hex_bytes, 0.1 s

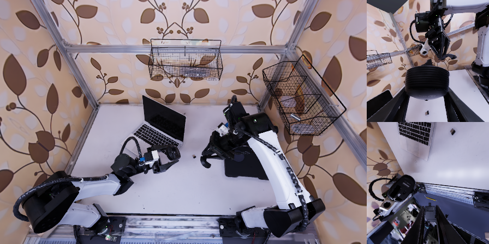R 84 594 327, -61 79 1, 76 59 -29, 17. L -46 624 346, 94 -21 26, 32 31 -89, 57. Camera 888, -1 77 63, 100 1 0

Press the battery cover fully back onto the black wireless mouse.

81B6F688786474E9D4E2E8058058047FC8087F9D2C
